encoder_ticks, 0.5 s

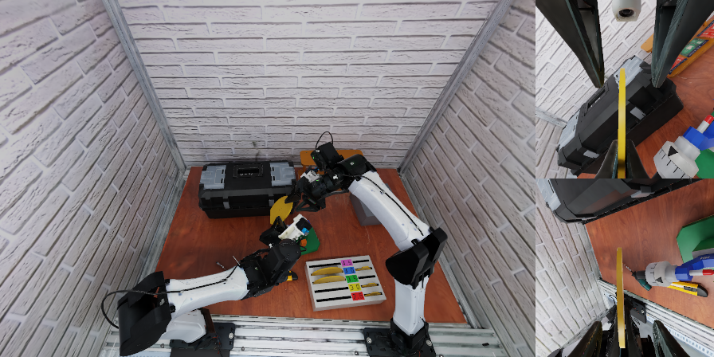R joints 33 116 127 -76 -35 48, 335 20 275, -2 67 -74, -16 -74 -66, 44. L joints -61 76 42 14 -58 28, 291 67 242, 98 -3 -19, -15 -71 -69, 4. Camera -91 82 894, 65 3 -76, 3 -100 -2
2420,3362,3488,1181,1652,2599,44,1350,2911,2531,2206,1389,2364,4

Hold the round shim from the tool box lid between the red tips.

2439,3339,3422,1260,1662,2624,45,1350,2911,2531,2206,1389,2364,0
